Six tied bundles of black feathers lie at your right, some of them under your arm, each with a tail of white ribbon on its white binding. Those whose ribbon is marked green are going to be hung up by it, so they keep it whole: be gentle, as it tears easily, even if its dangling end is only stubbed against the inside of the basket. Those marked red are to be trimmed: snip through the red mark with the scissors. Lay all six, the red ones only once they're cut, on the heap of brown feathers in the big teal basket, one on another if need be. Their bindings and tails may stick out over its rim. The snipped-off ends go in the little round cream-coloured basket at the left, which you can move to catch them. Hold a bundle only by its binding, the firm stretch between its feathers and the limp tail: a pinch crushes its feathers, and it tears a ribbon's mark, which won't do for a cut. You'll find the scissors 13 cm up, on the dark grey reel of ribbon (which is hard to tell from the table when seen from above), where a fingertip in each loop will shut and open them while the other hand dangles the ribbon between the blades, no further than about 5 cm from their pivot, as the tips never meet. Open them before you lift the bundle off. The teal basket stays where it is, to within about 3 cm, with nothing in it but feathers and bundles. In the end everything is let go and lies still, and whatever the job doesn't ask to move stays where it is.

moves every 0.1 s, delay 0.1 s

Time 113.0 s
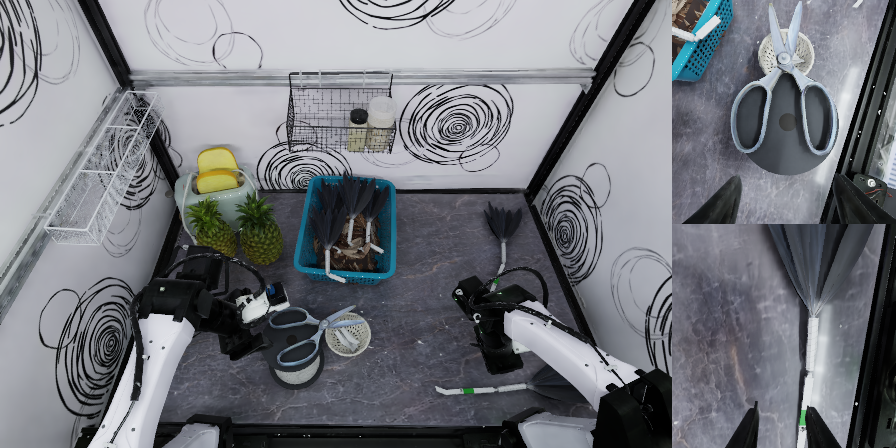C551 R591714323534594497509493401036 L466682329550585517533499405066

hold
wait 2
R504504498
R507508496501500500500
R512516492502501500500
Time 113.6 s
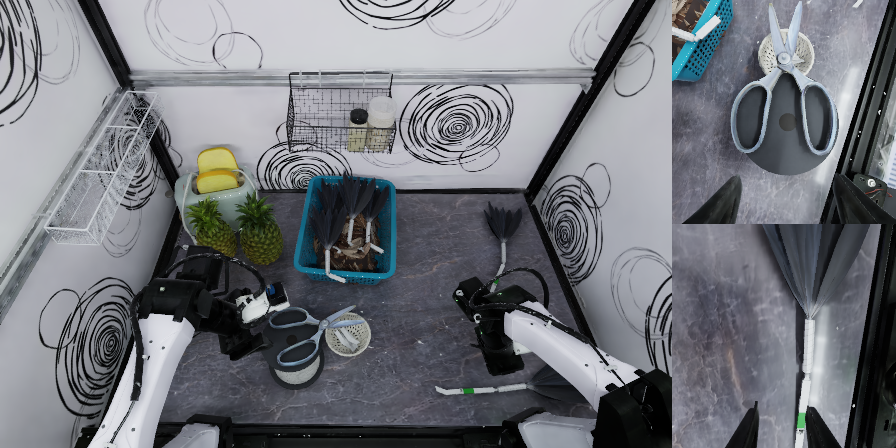C551 R592714322535593496508492401036 L466682329550585517533499405066

R515522492503500501500
R516527493504499501500
R513527497504498502500
R508520504505497502500
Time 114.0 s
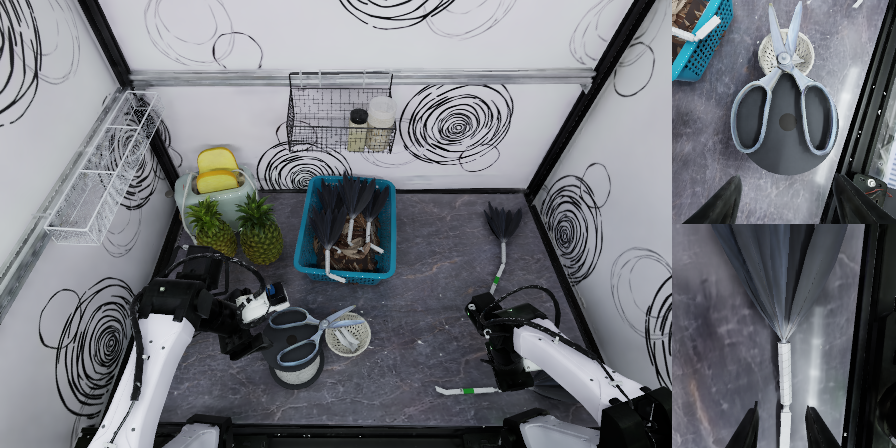C551 R599723314536593493504491400036 L466682329550585517533499405066

R505517508505496502500
R503515510505496501500
R503515508504496501500
R502513508504497501500
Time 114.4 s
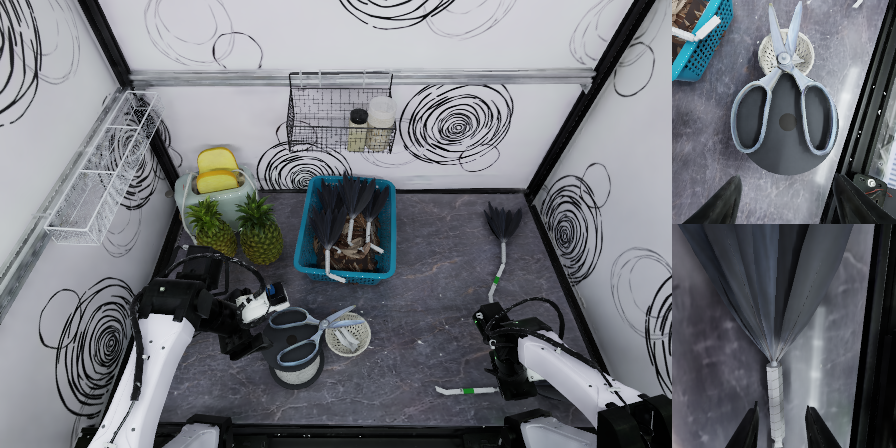C551 R601728313535593494504492400036 L466682329550585517533499405066

R502511508504497501500
R501510508504497501496
R501509508503497501500
R501509508503497501500
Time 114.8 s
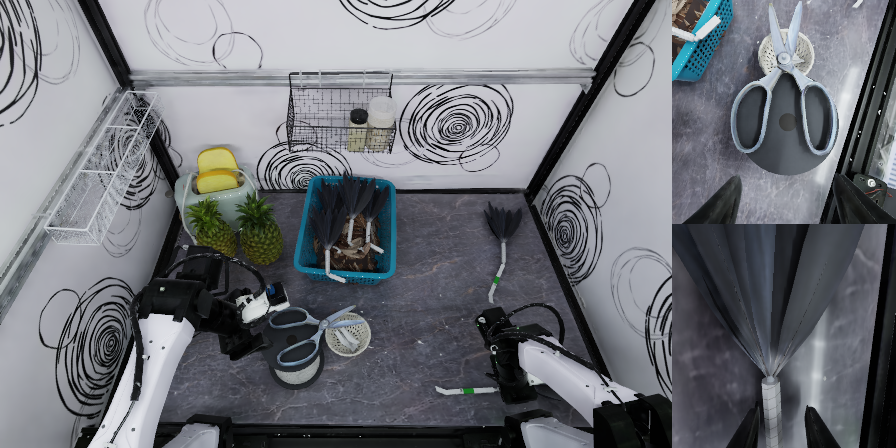C551 R602731312535594495504493400034 L466682329550585517533499405066

R501508507503497501500
R500506507502497500500
R499504507502497500500
R498502508502497500500
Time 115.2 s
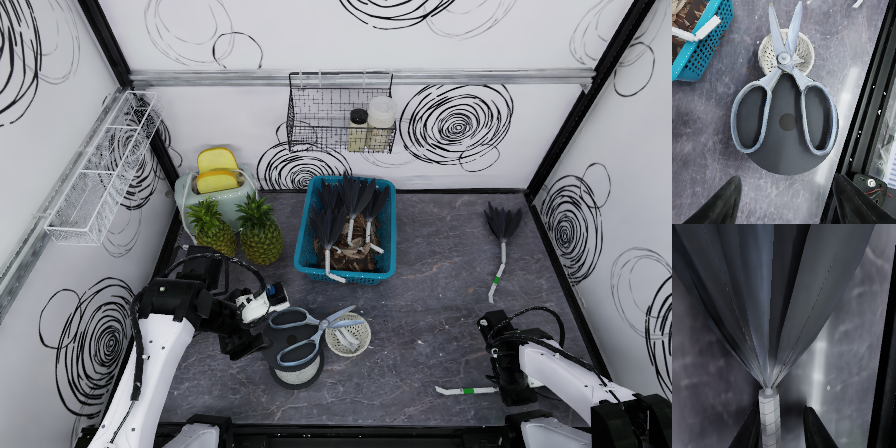C551 R603733313535594496504494400033 L466682329550585517533499405066

R499502507
R499502506
R499502505
R499501504
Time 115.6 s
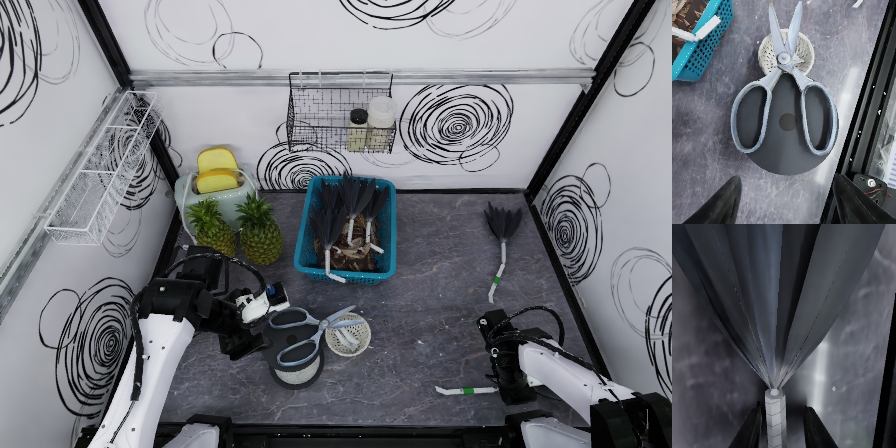C551 R603733313535594497505495400033 L466682329550585517533499405066

R499500503
hold
hold
hold
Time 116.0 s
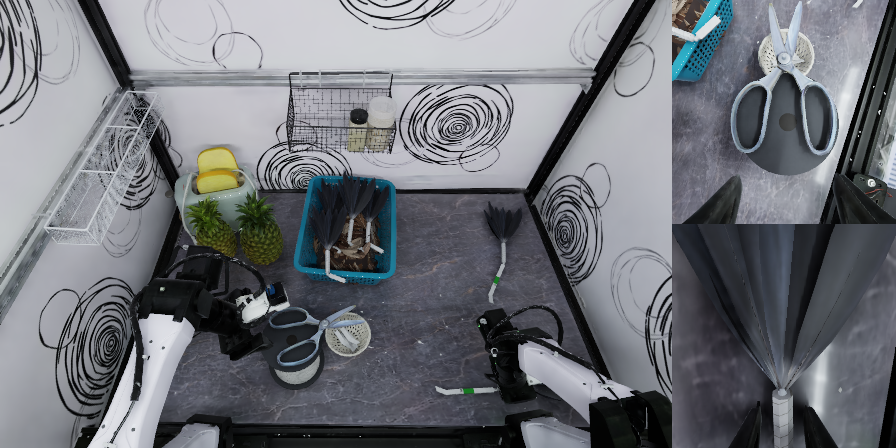C551 R603733314535594498506496400033 L466682329550585517533499405066

hold
R500500500500500500467
R500500500500500500467
R500500500500500500487
R500500500500500500491
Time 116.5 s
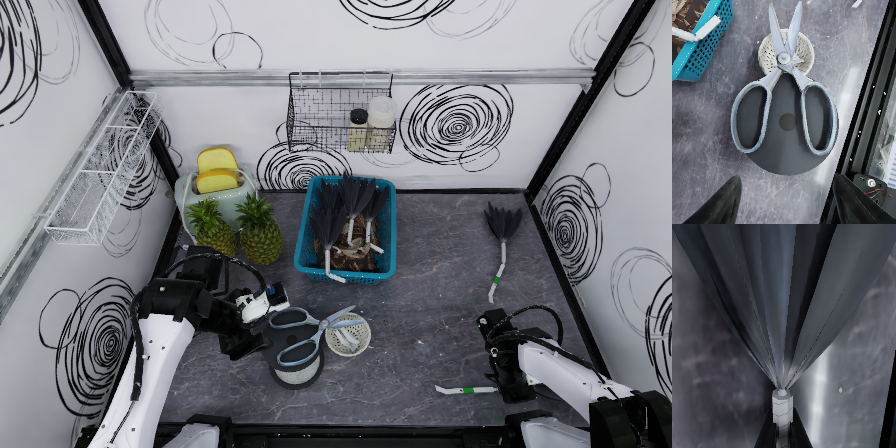C551 R603733314535594498506496400010 L466682329550585517533499405066

R500500500500500500491
R500500500500501500491
R501494502
R503488504
R508471513500497500491
R513455521500493501491
R518443529500486501491
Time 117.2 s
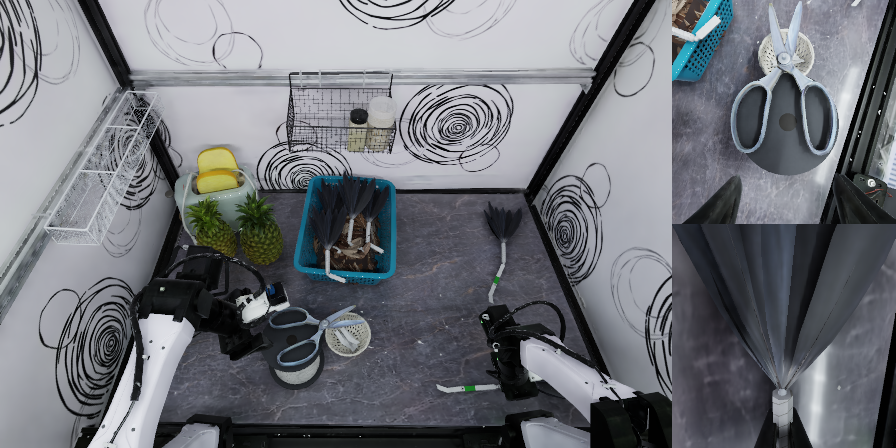C551 R604727318534594499507496400010 L466682329550585517533499405066

R521439529499479500491
R520439528496474500491
R518440528495471500491
R505449528495471500491
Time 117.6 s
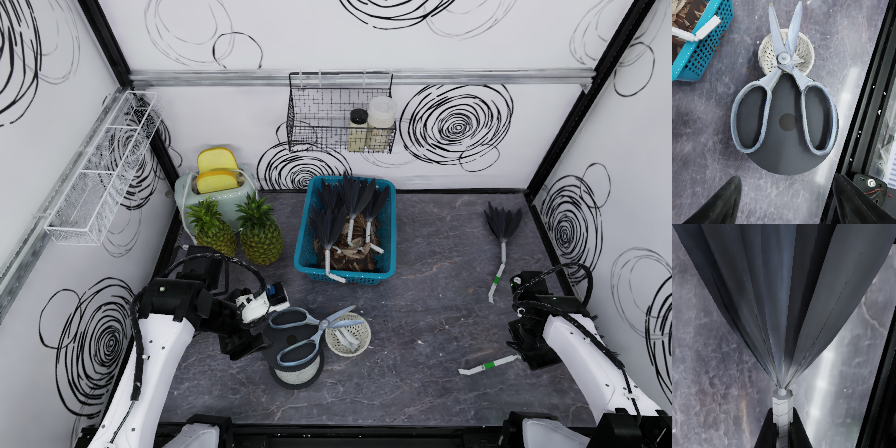C551 R612707330535593508524499403010 L466682329550585517533499405066

R492460527495471501491
R476474523495473503491
R466481522496475503491
R460487520497478504491
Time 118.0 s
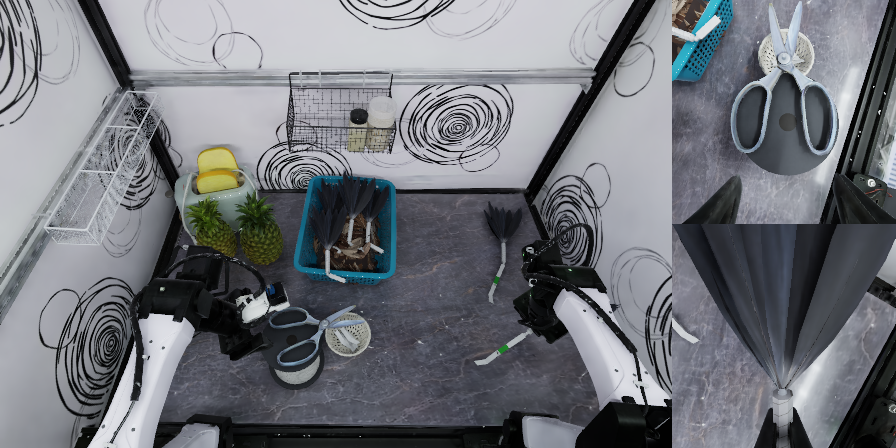C551 R611697337534593512546494412010 L466682329550585517533499405066

R457490520499481504491
R457492519500483504491
R456492520501484504491
R456492521501485504491
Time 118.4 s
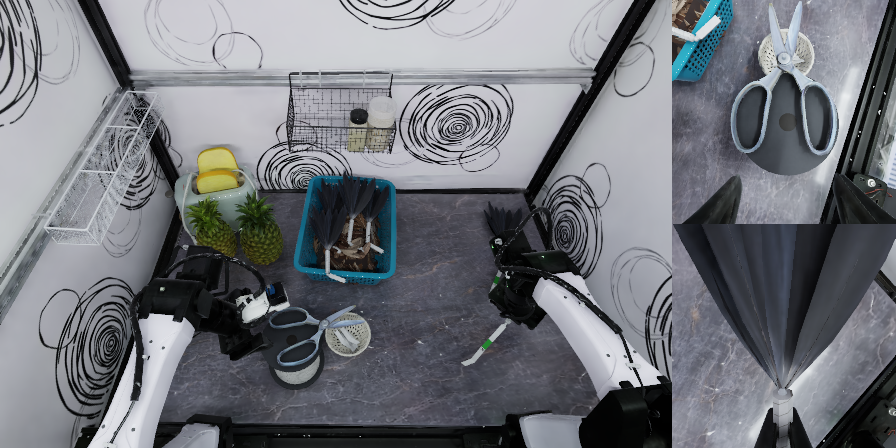C551 R597695344530594516567491426010 L466682329550585517533499405066

R456492521501486504491
R455492521501486505491
R455492520501486505491
R455492520501486505491
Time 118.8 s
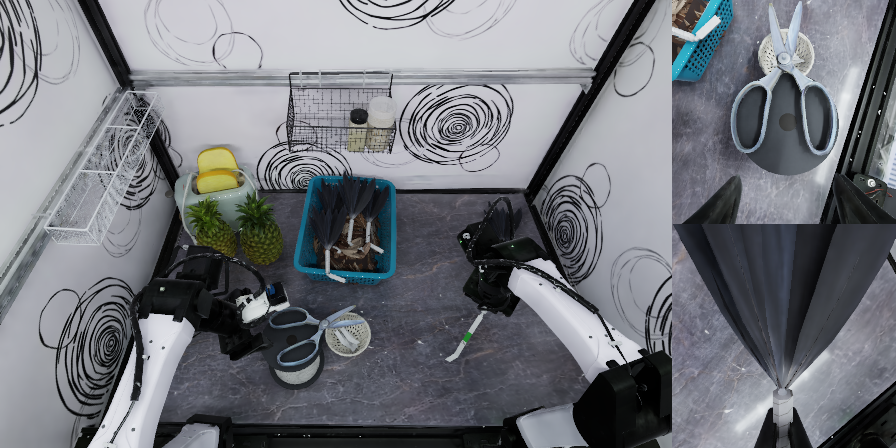C551 R584694351527594521578491439010 L466682329550585517533499405066

R455492520500485504491
R454493520500485504491
R454493520500485504491
R454493519500484505491
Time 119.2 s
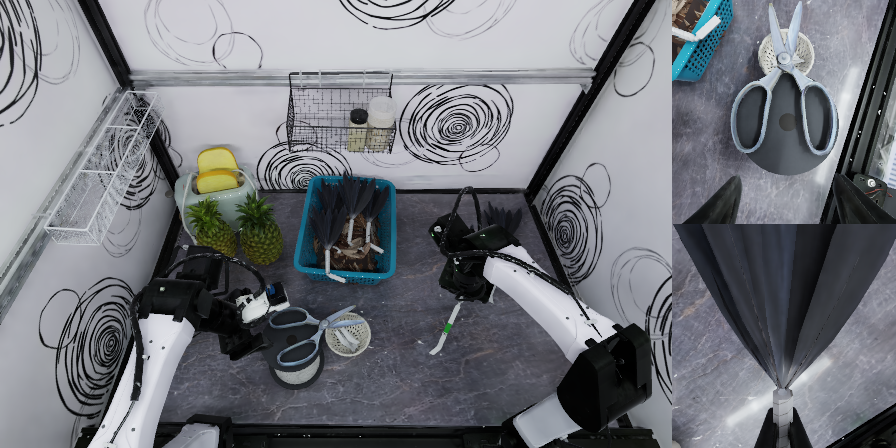C551 R571693358523594524587491452010 L466682329550585517533499405066

R455493519500484505491
R454493518499483505491
R453493518499483504491
R453493518499483504491
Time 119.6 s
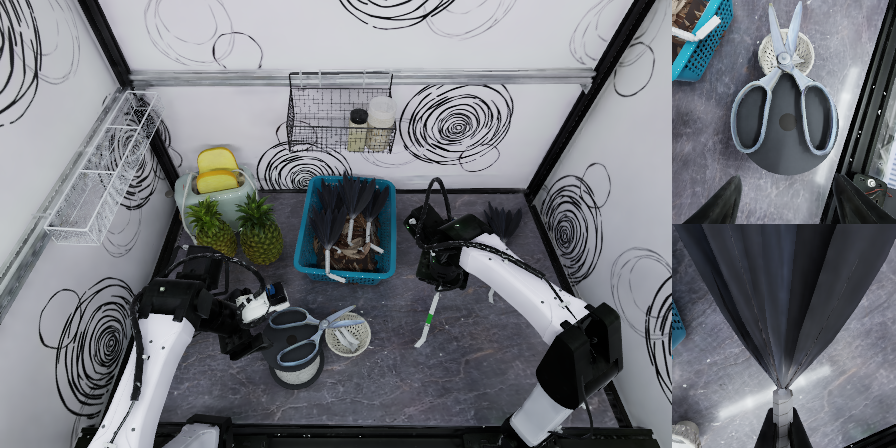C551 R558691364518595527594492467010 L466682329550585517533499405066

R453494517498483504491
R453494517498483504491
R453494517498483504491
R453495515498482504491
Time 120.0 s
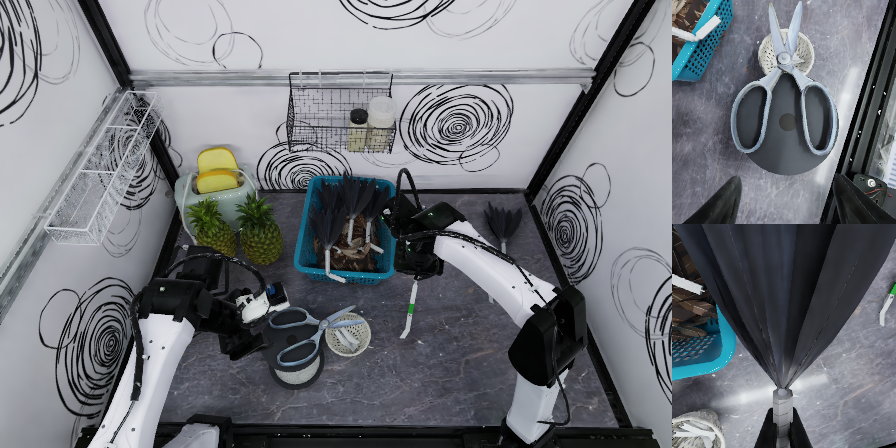C551 R545690371513595529598492483010 L466682329550585517533499405066

R454496515498482503491
R457504515498483503491
R459511515497485503491
R468524513497489503491
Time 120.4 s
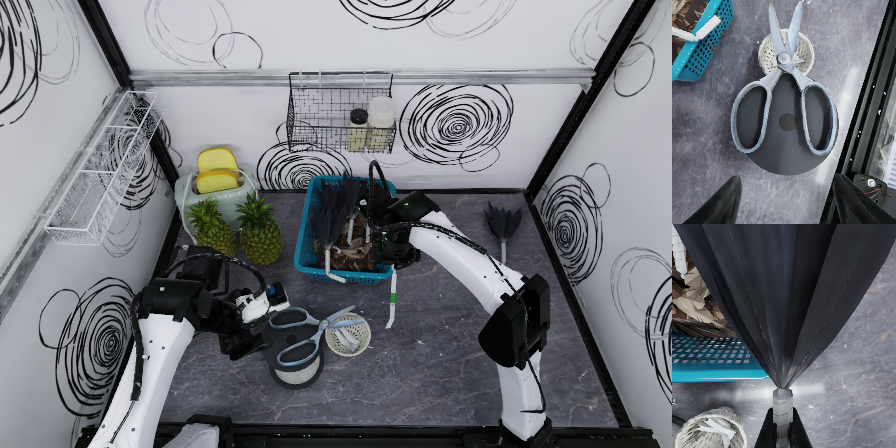C551 R533691377508595530600492499010 L466682329550585517533499405066

R475528512498493503491
R481524508499496504491
R483521510500498505491
R484520511500498505491
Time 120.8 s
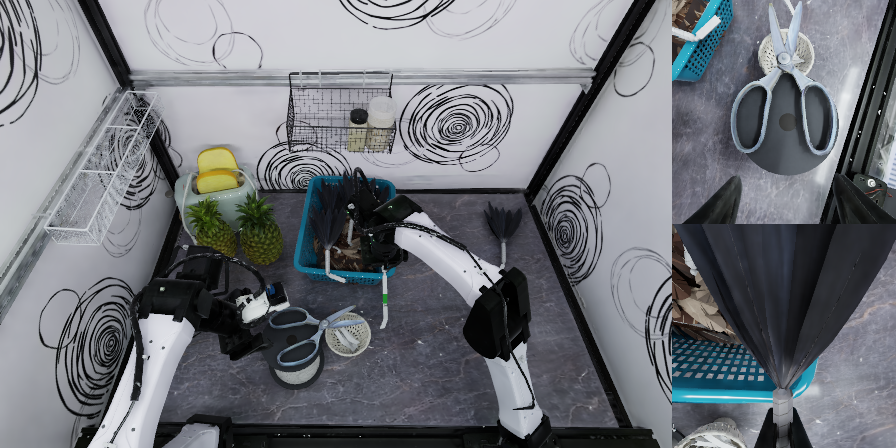C551 R530698380508596528600491503010 L466682329550585517533499405066

R485520511500498505491
R487519509499498505491
R489516508499499505491
R490513508499499505491
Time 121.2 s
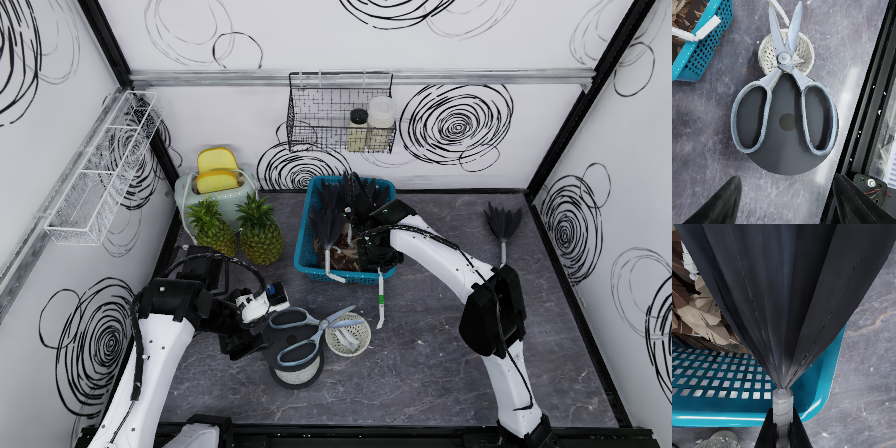C551 R528703382507596529600492505010 L466682329550585517533499405066

R490512508499499504491
R491513508499499504491
R491513508499499504491
R491510508500500505491
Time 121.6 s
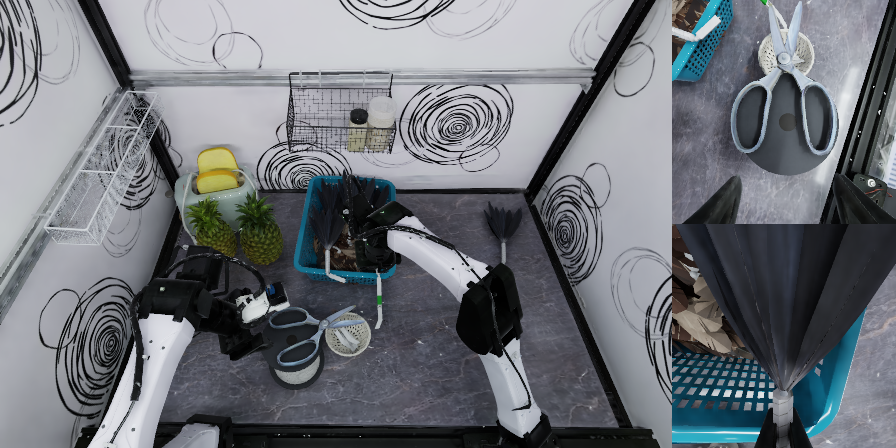C551 R527705383507596529599491505010 L466682329550585517533499405066

R492508507500500505519
R493507506499500504519
R494507504499500504515
R494506504499500504500
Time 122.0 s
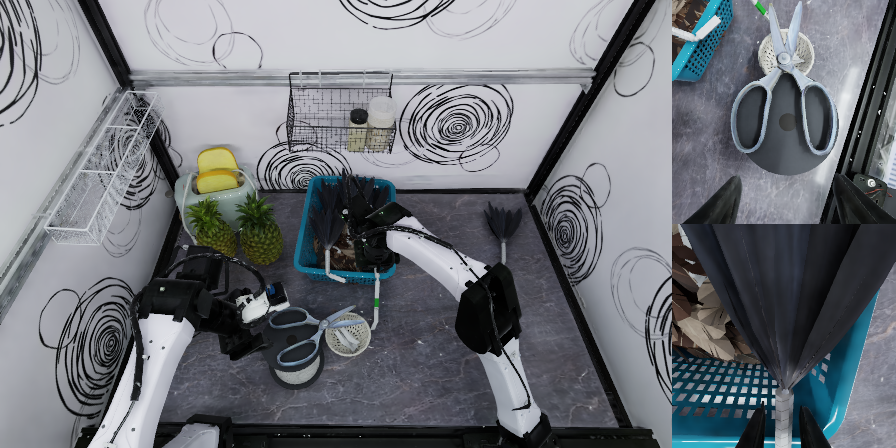C551 R526706384506595529600492505027 L466682329550585517533499405066

R494505504499500504500
R494505503499500504500
R495504503499500503500
R496503502
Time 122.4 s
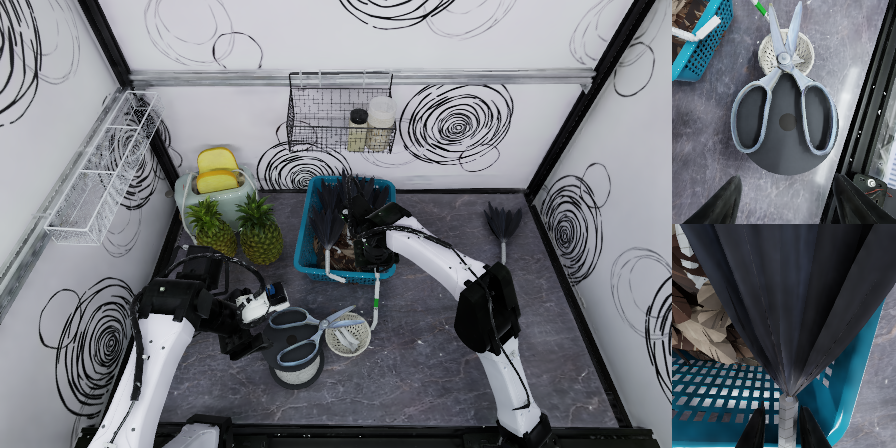C551 R526707384504596529600494505027 L466682329550585517533499405066

R497501501
R498498501
R499498501
R499497501
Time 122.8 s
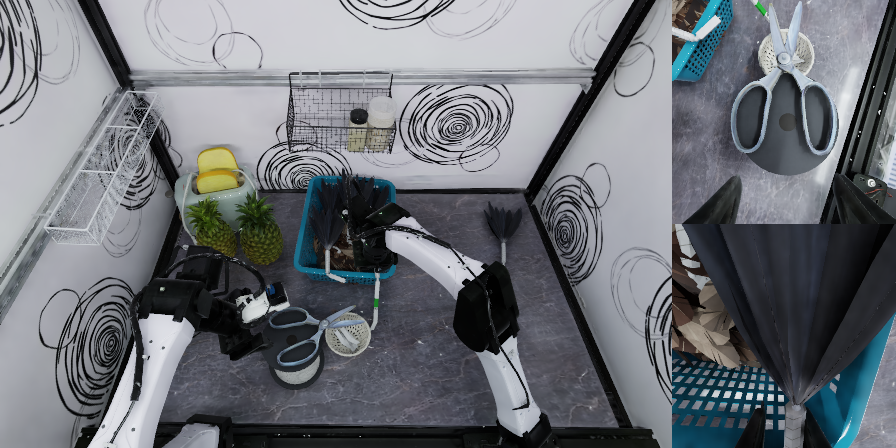C551 R525708384503596528600495505027 L466682329550585517533499405066

R499497501
R500498501
hold
hold
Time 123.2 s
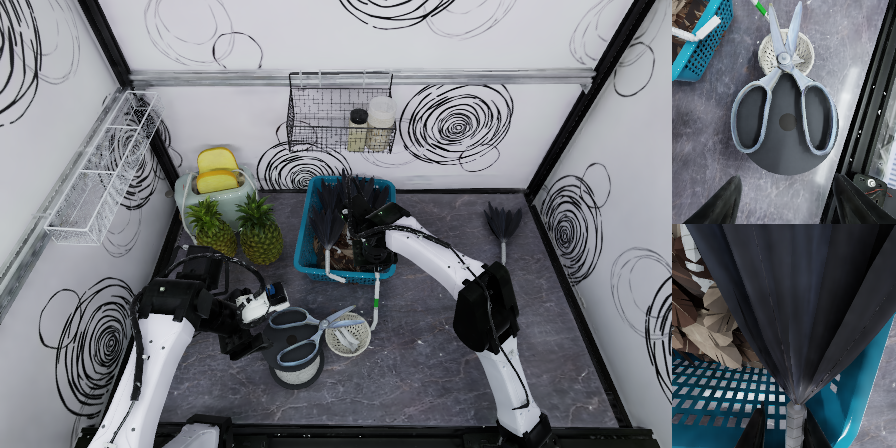C551 R525708385503596528600495505027 L466682329550585517533499405066

hold
R500493500
R500486500
R505472500501501501500
R511463499501502501500
R526469499500503499500
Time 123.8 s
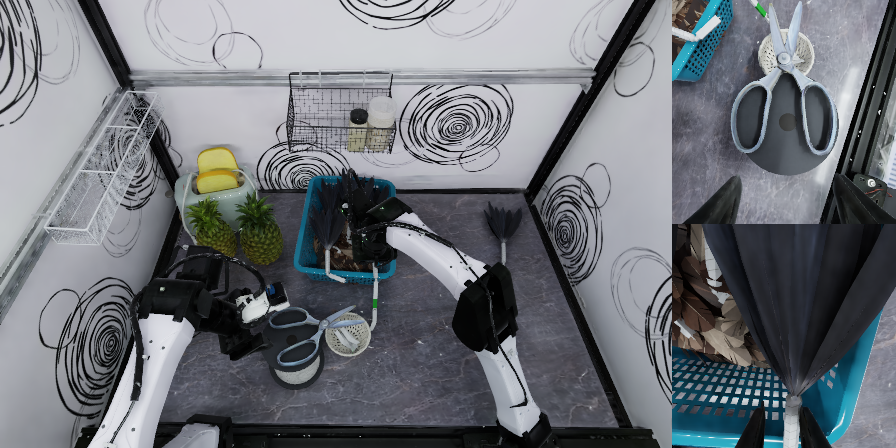C551 R524701386501595531600497505027 L466682329550585517533499405066

R538475500499504499500
R547485499498504498500
R549486499499503499500
R546487499500502501500
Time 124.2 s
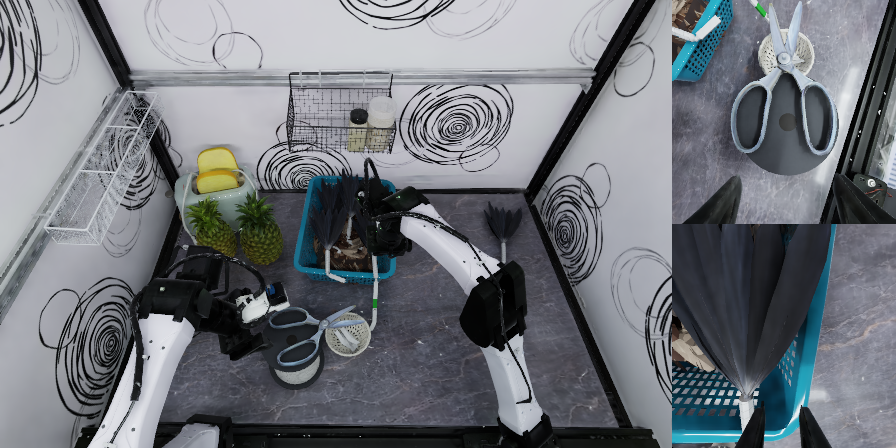C551 R535699388505596528600495499027 L466682329550585517533499405066

R542488501502502502500
R539491503503502503500
R538493505504502503500
R537495506505501503500
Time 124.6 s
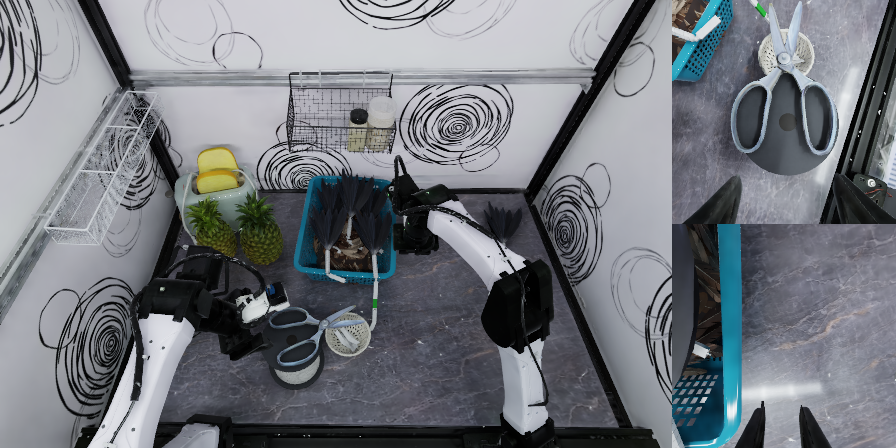C551 R553700389508597525600494493027 L466682329550585517533499405066

R537496506505501503500
R536496507506501503500
R536496507506502503500
R536496508506502502505
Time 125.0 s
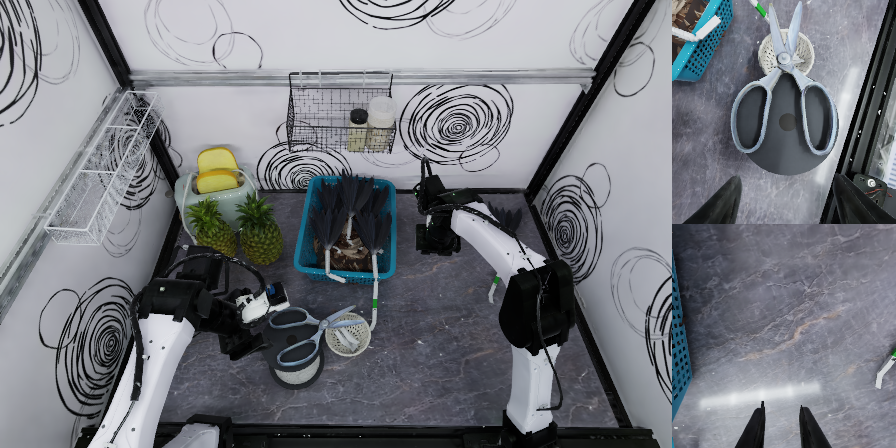C551 R566704390508597525599495488027 L466682329550585517533499405066

R536496508506502502505
R536496508506501502505
R537497506505501502500
R537496507506501502500
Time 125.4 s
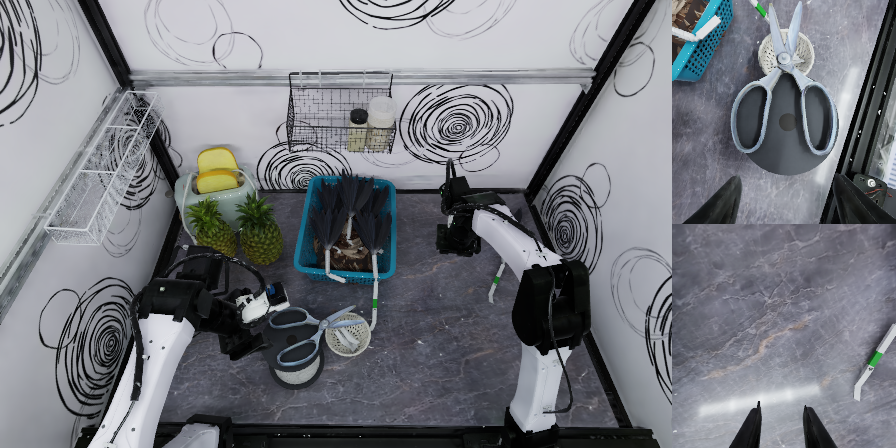C551 R580708393509596525598496482033 L466682329550585517533499405066

R537496507506502502500
R536496507506502502500
R536496507506501502500
R535498507505501502500
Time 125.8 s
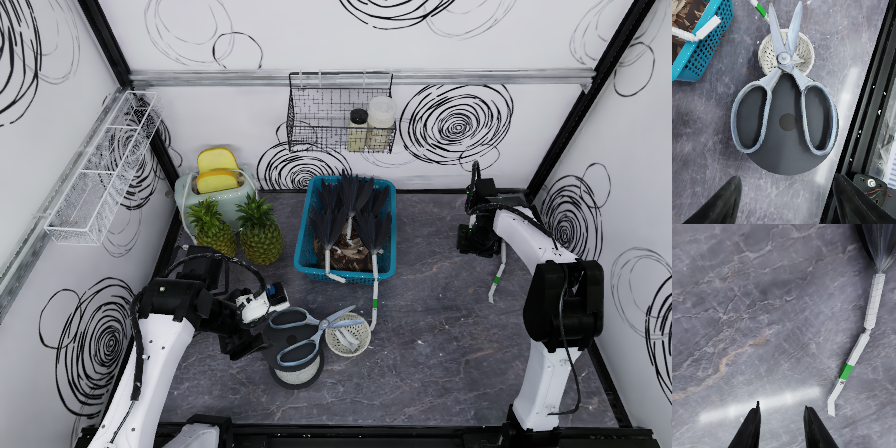C551 R594710395509596527597497477033 L466682329550585517533499405066

R536500507504501501500
R536502507504501501505
R533506507503501501505
R522507506
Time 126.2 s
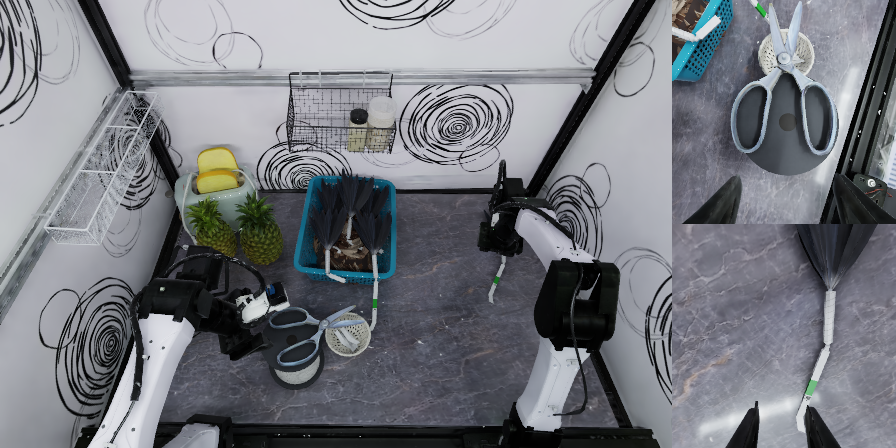C551 R608710396511595530596498472037 L466682329550585517533499405066

R517509505501499501500
R514508505501499501500
R513505506
R511504506502499501500
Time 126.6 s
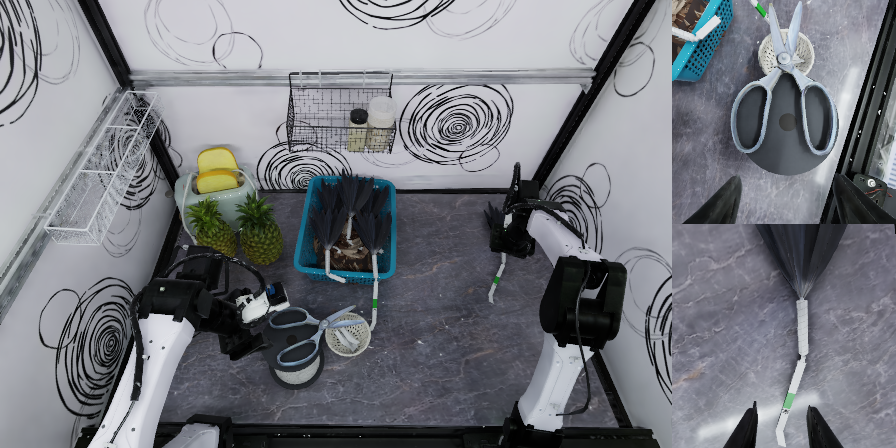C551 R614713397511595529596498471037 L466682329550585517533499405066

R511502506
R507499507
R505499507503499501500
R504499507
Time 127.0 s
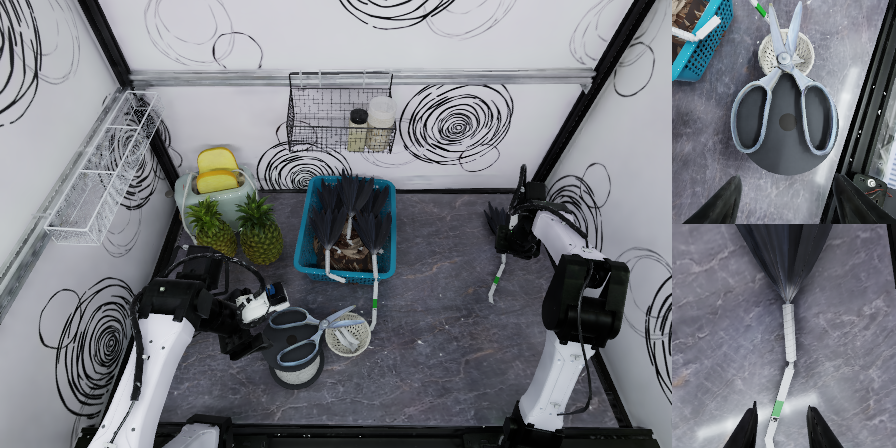C551 R617714397511595529595498470037 L466682329550585517533499405066

R506500506502500501500
R507501506
R506500506
R503499504
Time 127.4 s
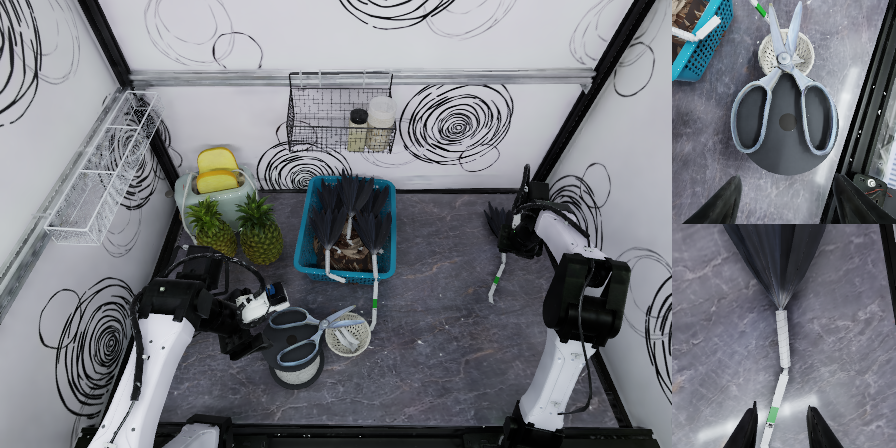C551 R620715398511595529595499469037 L466682329550585517533499405066

R500498503
R499498504
R498498504
R498498504
R499498503
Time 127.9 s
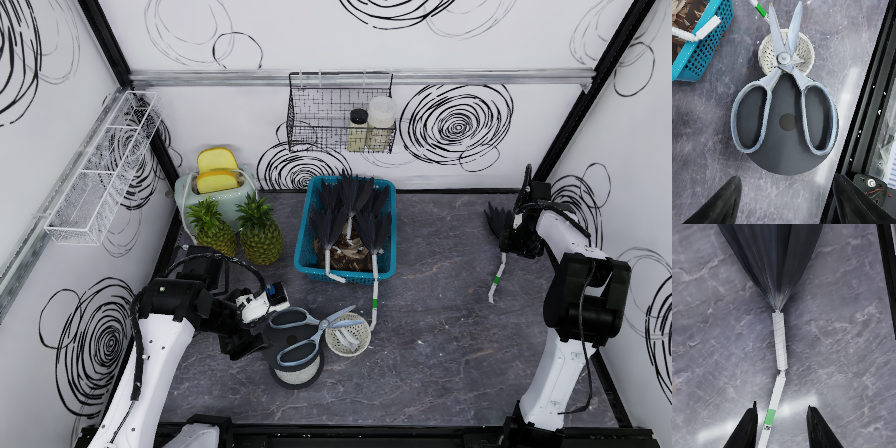C551 R620715398510595529595499469037 L466682329550585517533499405066

R499499502
hold
hold
hold
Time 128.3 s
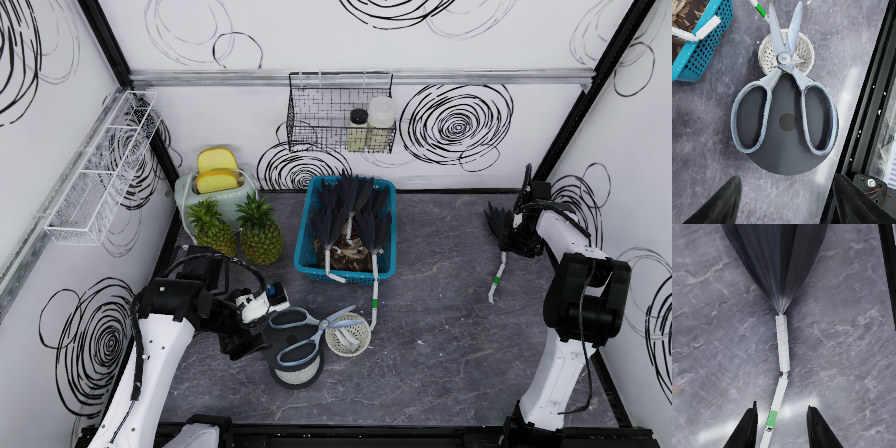C551 R620715399510595530595500470037 L466682329550585517533499405066

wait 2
R501504502
R502507505500499500500
R505517512500496500500
R507524517500494500500
R508529519500494500500
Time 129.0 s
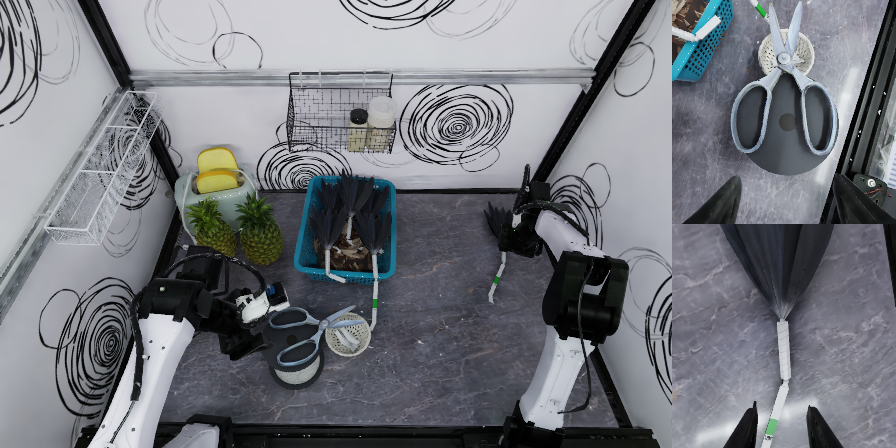C551 R621718401509595531596500471037 L466682329550585517533499405066

R506527517500495500500
R504519514501496500500
R502514512502497500496
R502511511
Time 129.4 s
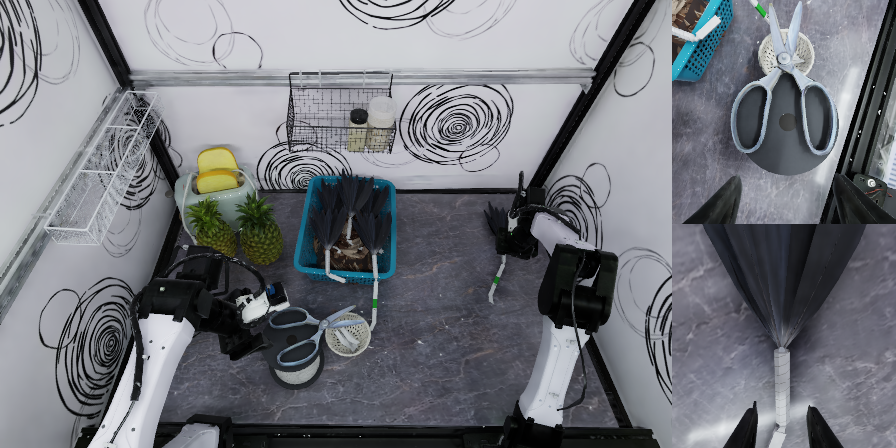C551 R622727405507595530597500476037 L466682329550585517533499405066

R503511509
R502512508
R502511506
R502507504
